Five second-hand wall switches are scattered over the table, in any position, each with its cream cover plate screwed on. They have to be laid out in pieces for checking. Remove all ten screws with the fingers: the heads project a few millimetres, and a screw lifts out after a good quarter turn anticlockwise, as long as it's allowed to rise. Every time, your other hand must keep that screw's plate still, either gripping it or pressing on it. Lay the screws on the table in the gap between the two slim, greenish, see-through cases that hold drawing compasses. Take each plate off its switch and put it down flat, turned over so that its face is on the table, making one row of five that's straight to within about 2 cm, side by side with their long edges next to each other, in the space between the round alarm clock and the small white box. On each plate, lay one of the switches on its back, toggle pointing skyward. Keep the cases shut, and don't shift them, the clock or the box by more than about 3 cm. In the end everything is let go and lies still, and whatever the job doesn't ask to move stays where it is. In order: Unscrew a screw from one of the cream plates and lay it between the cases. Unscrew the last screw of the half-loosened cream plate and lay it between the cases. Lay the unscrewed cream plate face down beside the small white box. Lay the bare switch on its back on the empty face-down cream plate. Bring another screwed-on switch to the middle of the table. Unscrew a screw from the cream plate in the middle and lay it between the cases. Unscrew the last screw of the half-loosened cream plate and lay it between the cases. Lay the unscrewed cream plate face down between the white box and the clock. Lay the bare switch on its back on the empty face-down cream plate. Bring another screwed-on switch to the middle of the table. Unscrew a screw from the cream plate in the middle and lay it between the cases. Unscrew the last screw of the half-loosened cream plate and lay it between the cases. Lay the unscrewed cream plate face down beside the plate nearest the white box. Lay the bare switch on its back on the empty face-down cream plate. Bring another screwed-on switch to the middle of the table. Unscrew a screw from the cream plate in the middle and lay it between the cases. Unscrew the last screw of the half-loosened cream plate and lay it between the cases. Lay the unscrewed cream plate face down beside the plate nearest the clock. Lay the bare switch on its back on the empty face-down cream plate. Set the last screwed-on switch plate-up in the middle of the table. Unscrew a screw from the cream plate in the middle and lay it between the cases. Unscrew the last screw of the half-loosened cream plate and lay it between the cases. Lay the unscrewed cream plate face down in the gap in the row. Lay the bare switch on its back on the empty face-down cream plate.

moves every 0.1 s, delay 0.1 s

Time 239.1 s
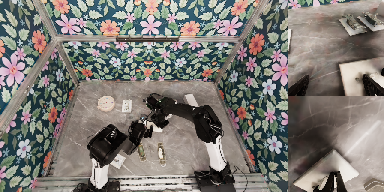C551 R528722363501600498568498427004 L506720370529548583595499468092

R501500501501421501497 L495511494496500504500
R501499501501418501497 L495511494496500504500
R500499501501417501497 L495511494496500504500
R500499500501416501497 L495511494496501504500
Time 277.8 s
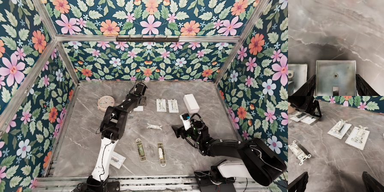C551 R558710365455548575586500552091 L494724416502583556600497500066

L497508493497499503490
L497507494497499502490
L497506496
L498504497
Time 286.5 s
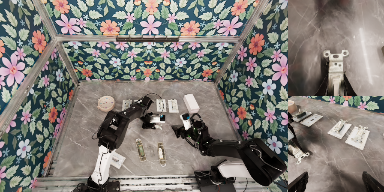C551 R558710365455548575586500552091 L522722364554584494493498400021

L488471524501472500490
L485479529501471500490
L481484535502470500490
L478486539502469500490
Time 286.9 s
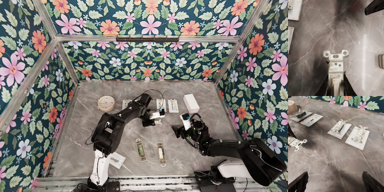C551 R558710365455548575586500552091 L520715368553584505515496401021

L478487540503469500490
L479486540504469500490
L479486540505469500490
L479487541505469500490
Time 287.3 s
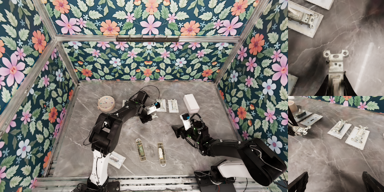C551 R558710365455548575586500552091 L514715376548586518543496410021

L477487542505469500490
L477487544505468500490
L477487546506468500490
L478488548507468500490
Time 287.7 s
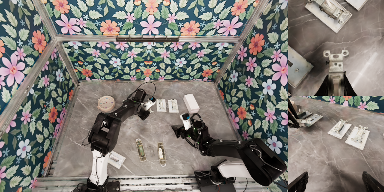C551 R558710365455548575586500552091 L508713385538587532569496428021

L477494547506468500490
L476502546504468500490
L474508544503468501490
L474511543503468501490
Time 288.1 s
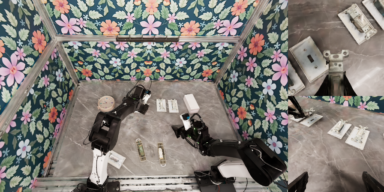C551 R558710365455548575586500552091 L504712394529586543585498447021

L474511541503468501490
L476514537504469501490
L478516532503471502490
L480516526503476502490
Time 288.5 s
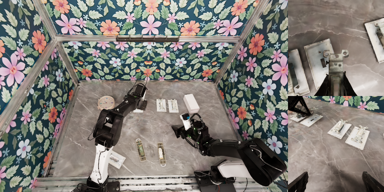C551 R558710365455548575586500552091 L499716402516586549596498472021

L484515522504479502490
L487513517504482502490
L490511516504485502490
L492509516504487502490
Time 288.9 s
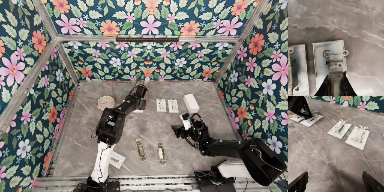C551 R558710365455548575586500552091 L495721405505587550600498492021

L494506516505490502490
L496507514505493502490
L497508513504496502490
L498510512504497502490
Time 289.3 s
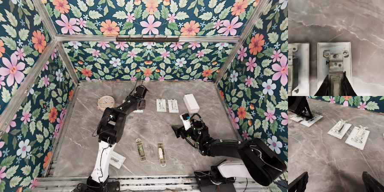C551 R558710365455548575586500552091 L494722406502586550600498499021

L498510511504498502490
L498507511504498502490
L497506510504498503490
L497507508503498503490
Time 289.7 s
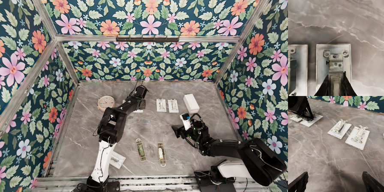C551 R558710365455548575586500552091 L494723407502586551600498499021

L497507508503498503490
L497507508502499503490
L497506506502499502490
L498503505
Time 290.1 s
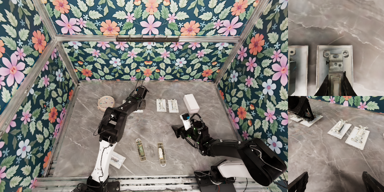C551 R558710365455548575586500552091 L494725407501585552600499500021

L499498505
L500499503
L500499502
L500498502
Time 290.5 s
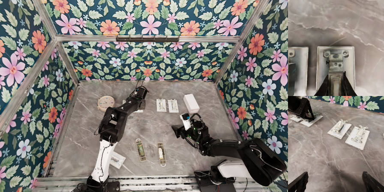C551 R558710365455548575586500552091 L494725408499585553600500501021

L500498501
hold
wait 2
L500498500500500500514
L500497500
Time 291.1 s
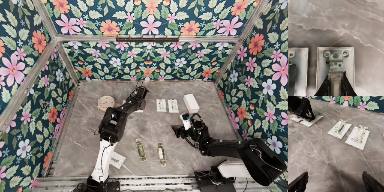C551 R558710365455548575586500552091 L494725409500585553600500501021

L500496500500500500531
L500497499500500500519
L500491499499500500510
L500485498
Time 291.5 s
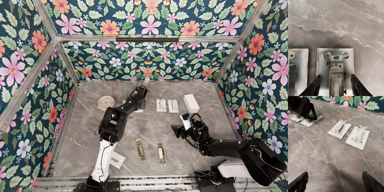C551 R558710365455548575586500552091 L494725409500584554600500501052

L499477498
L499472496
L498469495
L499466495
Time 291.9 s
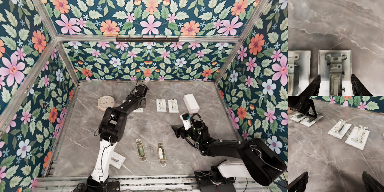C551 R558710365455548575586500552091 L494721410499585553600500501052

L499461495
L499456496
L496450483497496497500
L493447469493491495500
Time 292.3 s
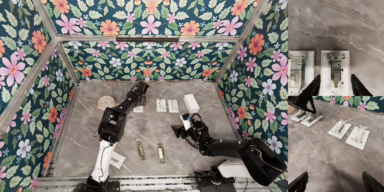C551 R558710365455548575586500552091 L494715410499585552600501501052

L489458455490487493500
L488469448489486492500
L487483443488486491500
L490495453488489493500
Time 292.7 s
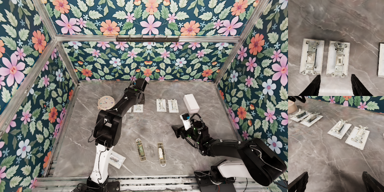C551 R558710365455548575586500552091 L490703399497589546599496514052

L492499454488489493535
L492499453489488493535
L489499444488487492518
L492493456491490493500
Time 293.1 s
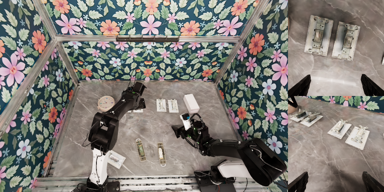C551 R558710365455548575586500552091 L487706388497593537597494523086

L493491458492490492500
L492494455491489492500
L489498445488487492500
L492496456490489494500
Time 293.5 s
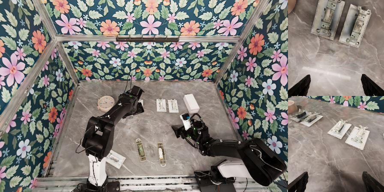C551 R558710365455548575586500552091 L485705375500596529593490534087

L492495456490489493500
L491498453489488493500
L488500444487486492500
L490497455490489494500
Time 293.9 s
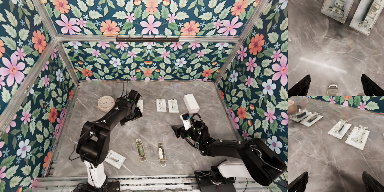C551 R558710365455548575586500552091 L483705364503598521589488544087

L489497455490488493500
L488498453489487493500
L485501444486485493500
L488499455488488494500
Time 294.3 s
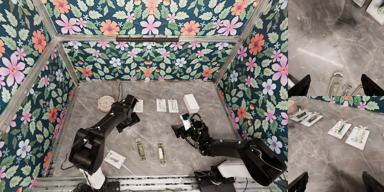C551 R558710365455548575586500552091 L481705355506599516584487552087

L489499454488488494500
L489500450487488493500
L486502441485486493500
L489500452488488494500
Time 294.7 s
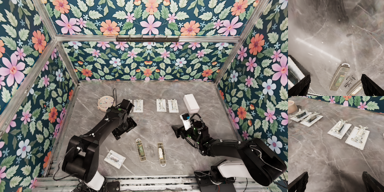C551 R558710365455548575586500552091 L477706342511599507577487563087

L490500452488488494500
L490502449486488494500
L487503440484486493500
L490501451486489494500
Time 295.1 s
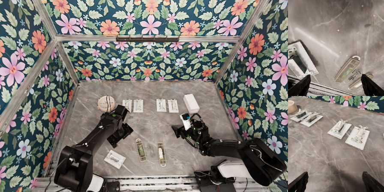C551 R558710365455548575586500552091 L474706332515599502569488571087

L492503452486488494500
L493506454486488494500
L492509451484487494500
L494505457486489494500
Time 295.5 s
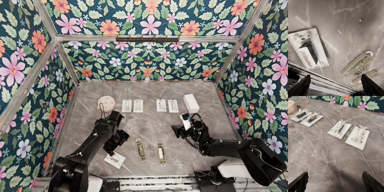C551 R558710365455548575586500552091 L471707323520598496562490578087

L497507465486489494500
L498510470487490494500
L499511472487490494500
L500510475488491494500
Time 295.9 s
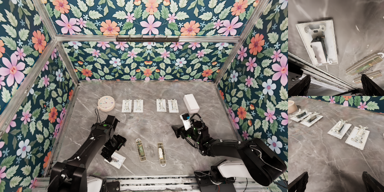C551 R558710365455548575586500552091 L469710316525596490554495584087

L501508480490492495500
L501508482491494496500
L502509483492496497500
L502510484493496498500
